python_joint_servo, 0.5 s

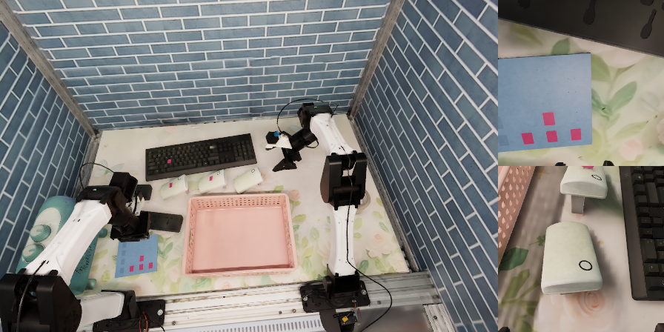R joints 1 132 121 -81 -47 -99, 438 -170 130, -5 74 -67, 99 13 6, 87. L joints -8 76 57 -71 5 -10, 200 263 104, -3 -8 -100, 5 -100 8, 23. Camera -119 -46 904, 57 -4 -82, -9 -100 -1
right.servo_j([0.025, 2.309, 2.113, -1.407, -0.822, -1.722])
right.gripper.move(0.087)
left.servo_j([-0.140, 1.328, 0.987, -1.242, 0.086, -0.182])
left.gripper.move(0.023)

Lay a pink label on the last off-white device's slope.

right.servo_j([0.025, 2.340, 2.125, -1.480, -0.810, -1.751])
right.gripper.move(0.088)
left.servo_j([-0.078, 1.189, 0.888, -1.264, 0.027, -0.136])
left.gripper.move(0.024)
